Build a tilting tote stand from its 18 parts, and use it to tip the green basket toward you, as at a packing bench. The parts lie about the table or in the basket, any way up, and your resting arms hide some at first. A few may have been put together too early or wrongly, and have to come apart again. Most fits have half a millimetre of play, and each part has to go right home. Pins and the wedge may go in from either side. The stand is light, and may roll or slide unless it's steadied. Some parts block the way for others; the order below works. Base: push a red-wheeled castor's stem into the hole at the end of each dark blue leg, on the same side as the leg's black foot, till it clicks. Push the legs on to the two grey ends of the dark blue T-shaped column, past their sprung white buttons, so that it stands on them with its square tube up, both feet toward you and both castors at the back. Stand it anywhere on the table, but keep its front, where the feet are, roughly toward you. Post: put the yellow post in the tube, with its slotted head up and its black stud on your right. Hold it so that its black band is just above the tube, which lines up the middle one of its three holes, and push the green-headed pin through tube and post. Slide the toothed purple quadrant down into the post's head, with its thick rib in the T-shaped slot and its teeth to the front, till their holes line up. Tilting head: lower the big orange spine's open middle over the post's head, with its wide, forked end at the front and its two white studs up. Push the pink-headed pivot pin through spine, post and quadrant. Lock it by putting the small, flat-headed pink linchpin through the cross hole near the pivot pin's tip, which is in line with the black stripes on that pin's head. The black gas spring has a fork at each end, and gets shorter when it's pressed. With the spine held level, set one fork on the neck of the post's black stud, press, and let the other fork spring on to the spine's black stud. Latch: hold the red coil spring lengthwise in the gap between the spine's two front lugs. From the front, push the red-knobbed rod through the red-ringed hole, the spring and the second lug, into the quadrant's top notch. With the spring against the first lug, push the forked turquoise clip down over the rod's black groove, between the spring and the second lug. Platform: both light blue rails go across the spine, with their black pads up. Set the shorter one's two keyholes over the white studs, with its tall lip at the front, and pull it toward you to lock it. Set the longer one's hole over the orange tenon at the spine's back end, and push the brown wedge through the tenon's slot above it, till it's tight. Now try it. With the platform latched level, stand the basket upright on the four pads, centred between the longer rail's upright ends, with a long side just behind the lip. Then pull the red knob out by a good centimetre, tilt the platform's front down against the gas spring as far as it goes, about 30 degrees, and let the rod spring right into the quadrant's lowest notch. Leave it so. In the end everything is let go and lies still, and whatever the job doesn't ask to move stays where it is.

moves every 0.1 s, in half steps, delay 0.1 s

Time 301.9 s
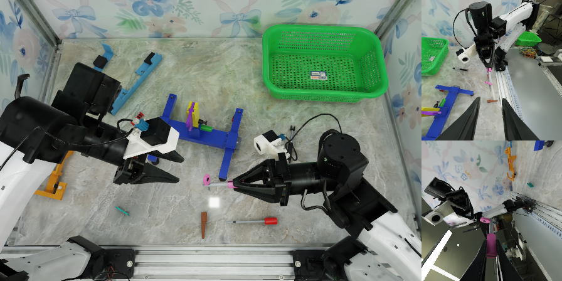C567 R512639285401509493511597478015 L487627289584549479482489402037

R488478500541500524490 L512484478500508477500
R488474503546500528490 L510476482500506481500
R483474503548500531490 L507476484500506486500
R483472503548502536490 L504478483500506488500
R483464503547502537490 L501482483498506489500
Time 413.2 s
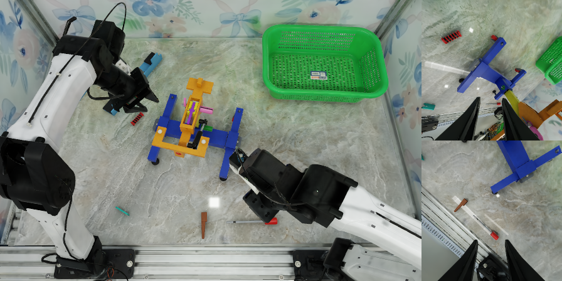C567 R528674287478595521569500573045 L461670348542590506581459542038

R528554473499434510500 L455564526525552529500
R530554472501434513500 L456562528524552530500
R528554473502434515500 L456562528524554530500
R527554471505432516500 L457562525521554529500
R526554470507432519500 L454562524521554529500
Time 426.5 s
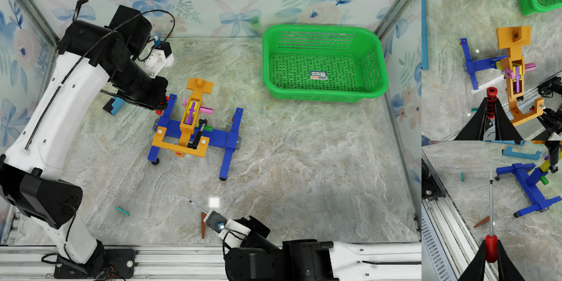C567 R507679271449570551560486579017 L474651335533594507587472459014

R436428507497524556490 L552466409474478481490
R432422505495526560490 L547484416475480483490
R428418502494526565490 L541498422476478484490
R425414500490526570490 L527510448484482486490
R426412502487526574490 L520512476494486487490
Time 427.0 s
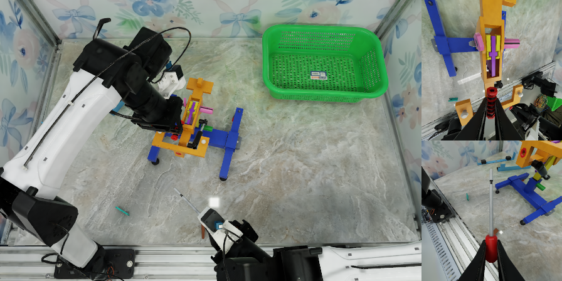C567 R499673271442558556570501571017 L483653319538592493588462473014

R424410503486526575490 L511498495501490487490
R421406502484524576490 L509484499505492490490
R423408501481522575490 L506470499507494489490
R427408503479520577490 L505468497507496489490
R433414506477520576490 L503468493506496491490
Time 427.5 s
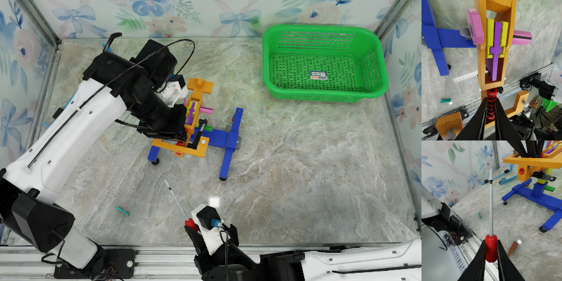C567 R487667270433544561574528561017 L484658318540591492589460477014

R438420510477518576490 L503470493506496491490
R444426512474516575490 L501474494505496492490
R448430516472516576490 L502484496
R460438515468518570490 L501496497
R471446518464522563490
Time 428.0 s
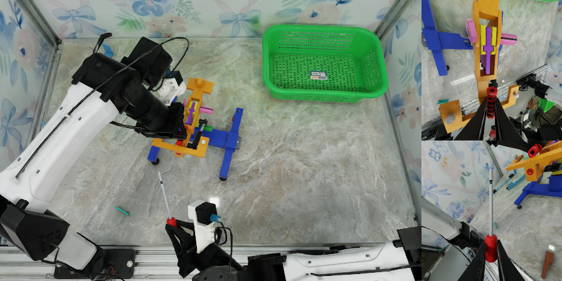C567 R477662270427529562564561548017 L485653317544590496587457478014

R478452518461524558490 L499504498
R479454520460524556490 L499504498
R479458523458526557490
R482462523458526554490
R483466522458526554490
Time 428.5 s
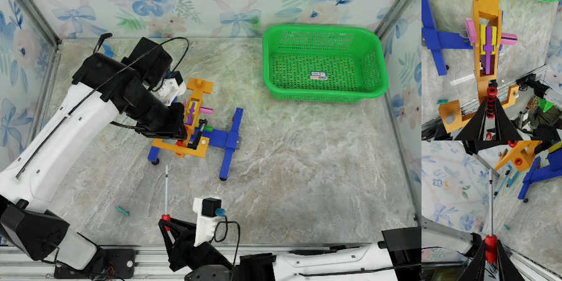C567 R475661272429527565554580526017 L485654317544590496587456478014

R483468522460526553490
R486474523462524549490
R487478525467522545490
R487478525470520542490
R489474521479516534490
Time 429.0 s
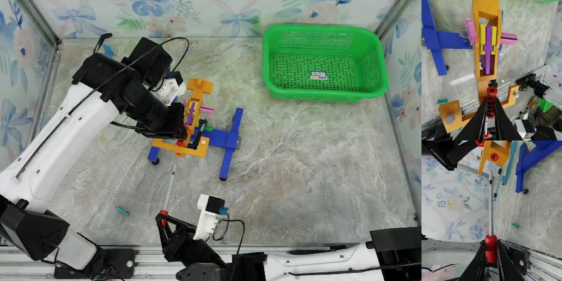C567 R473662275432527568537593500017 L485654317544590496587456478014

R490470514488510526490
R490466511494508520490
R490466511497506518490
R492466510498506515490
R492470510500504514490
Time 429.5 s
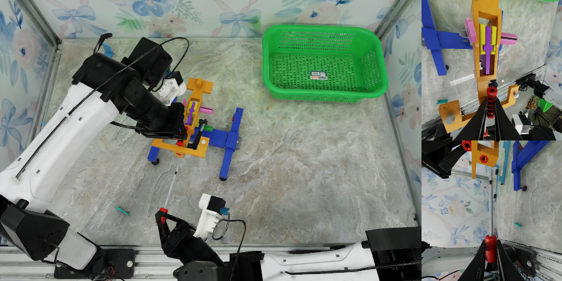C567 R472662276433527569531595493017 L485654317544590495587456478014

R494472509499504513490
R494480506499502510490
R497488502
R498494501
hold
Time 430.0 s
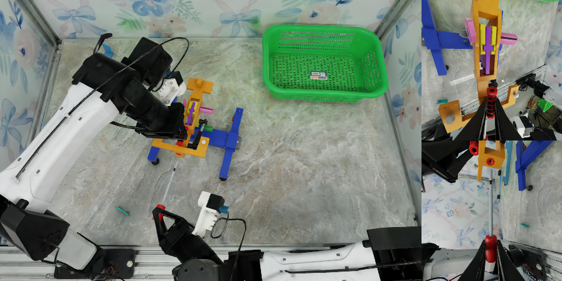C567 R471659277433523570525597491017 L485654317544590495587456478014

hold
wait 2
R502500503 L498508501
R503502508 L497518502498502501490
R503502508 L497516502
R503502505501496497490 L499514503
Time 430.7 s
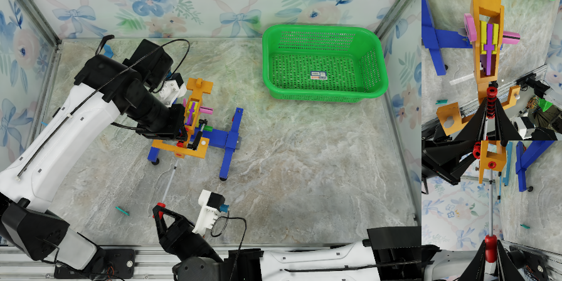C567 R472659278434523571524597491017 L485655317544590494587456478014

R502504503501494497490 L499514503503504501490
R502504503501492497490 L498516504
R502504499501492497490 L498516504503506501490
R504504495501492497490 L498516504503506501490
R505506492501492497490 L497516502503506501490
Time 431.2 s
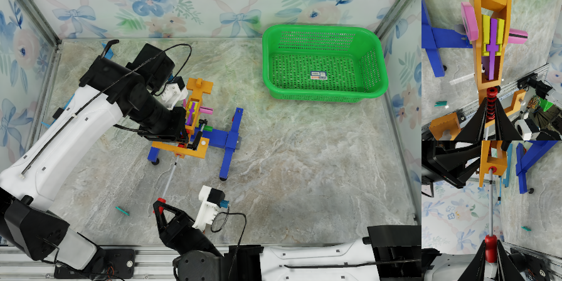C567 R472658280434523571524597491017 L485658317544590493587456478014

R505506492501494497490 L497510502
R506506494502494496490 L497504502
R506506494502494496490 L497500502
R504504495501494497490 L495500503
R502500496 L495500503
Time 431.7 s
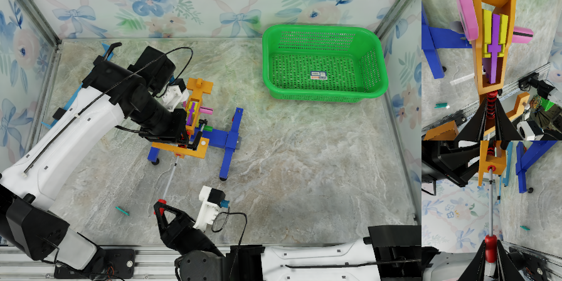C567 R472659280433523570525597492017 L485660317544590493587456477014

L497500502
hold
R500504500
hold
hold
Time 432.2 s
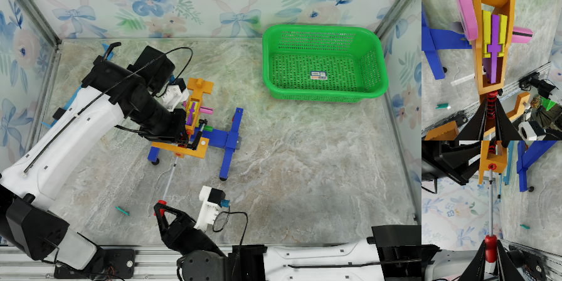C567 R472659279431523569525597492017 L485660317543590493586456475014

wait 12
R500504500
R498506501502502499490
R498508501
R498510504
R498506504
hold
hold
hold
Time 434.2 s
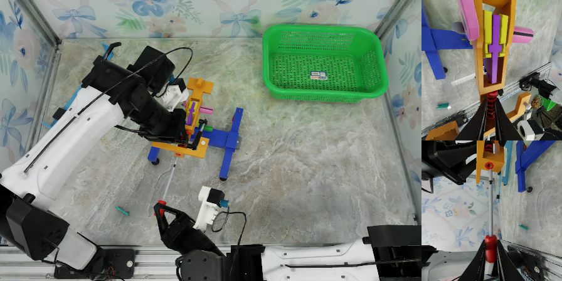C567 R472660279432524569526596492017 L485660317543590493586456475014

hold
hold
hold
hold
hold
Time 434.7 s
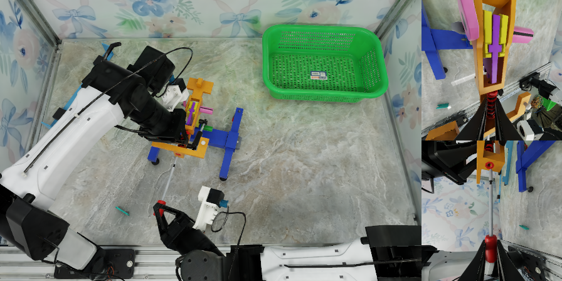C567 R472660279432523569525597492017 L485660317543590493586456475014

hold
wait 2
R501500502
R502498503
hold
hold
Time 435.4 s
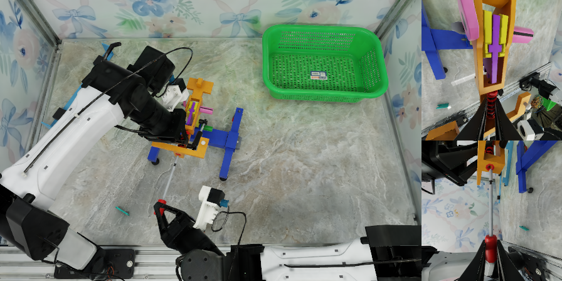C567 R472660280432523570525597492017 L485660317543590493586456475014

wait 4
R501498502
R502498503
R503498505
R501496506
R504496510
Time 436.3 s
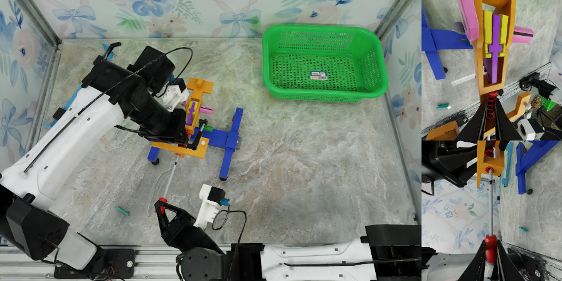C567 R472660281432523570526596493017 L485660317543590493586456475014

R504496514
R504496510
R501498506
hold
hold
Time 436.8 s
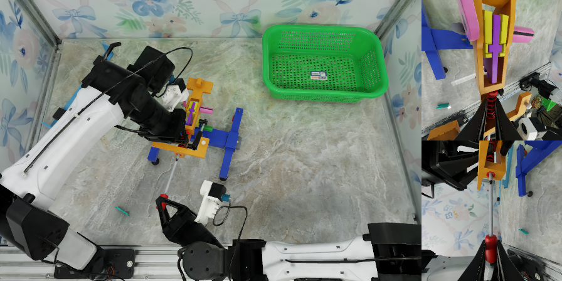C567 R473660283433523570526596493017 L485660317543590493587456475014

hold
R503498498498496501490
R505498497498494501490 L503502498504500500490
R505498497498494501490 L502502496506498499490
L501502497508498497490
L501500502506498499490
hold
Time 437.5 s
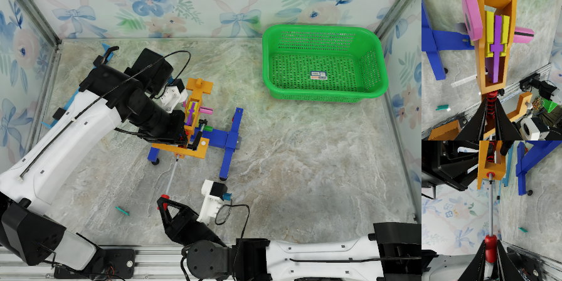C567 R473660282431524568526596493017 L485660317544590496586456475014

hold
hold
R500498500500500504490 L502502499
R498500497502500511490
R498498497501500509490
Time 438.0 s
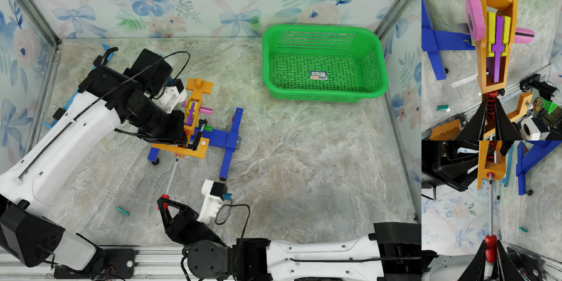C567 R474660282430523568525597493017 L484660317544590496587457475014

R498498497501500506490
hold
hold
hold
hold
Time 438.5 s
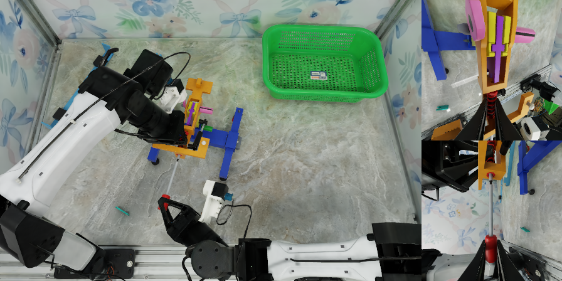C567 R474660282430521568522597493017 L484660317544590497587457475014

hold
hold
hold
hold
hold
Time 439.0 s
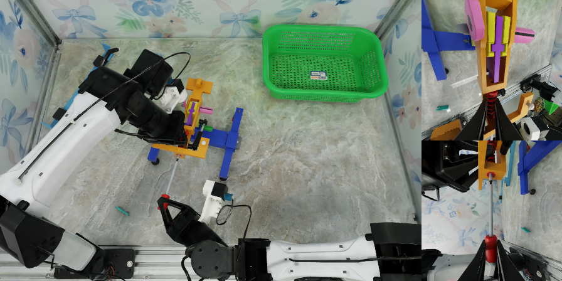C567 R474660282430520568522597493017 L485660317544590497587457475014

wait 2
R504500510501500502490
R508500516503500505490
R508500514
R507500515
R506500517
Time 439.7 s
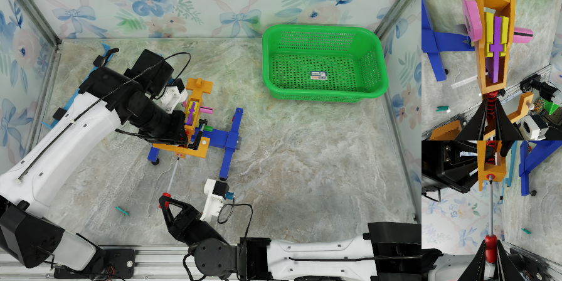C567 R474660283429518568520598495017 L485660317544590497587457475014

R506500517
R507500519
R508502521 L498500497
R508500516
R505500508
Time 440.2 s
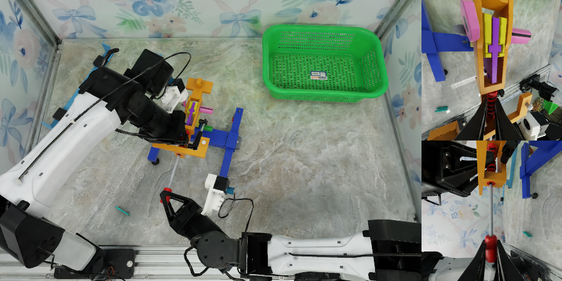C567 R475660286429517569520598495017 L485660317545589497586456475014

R505500504
R503500501
R502500499498498501490
R501500497
R501500497498496501490
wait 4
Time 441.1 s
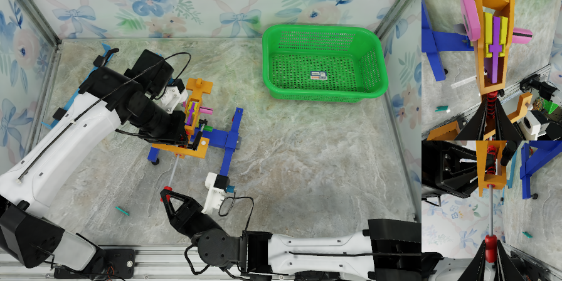C567 R475660287429517568519598496017 L485660317544590497586457475014

hold
hold
hold
hold
hold
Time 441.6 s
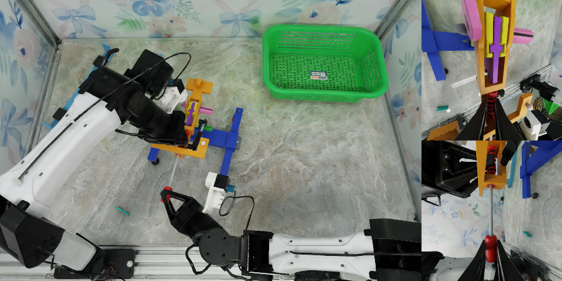C567 R475660287428517567519598495017 L485660317544590497587457475014

hold
R503500512499502503490
R507502526503504508490
R512500538503504508490
R512500542503504505490
R513502546503506501490
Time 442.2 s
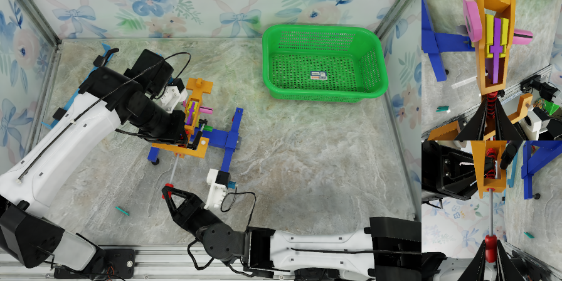C567 R475659289427515566516599495017 L485660318544590498587457475014

R516502552503508498490 L502500492
R516502549503508498490 L501500490
R518504552503510498490 L503500486494504499490
R519502549503510498490 L506500482493504497490
R521502553505512497490 L506500480492504498490
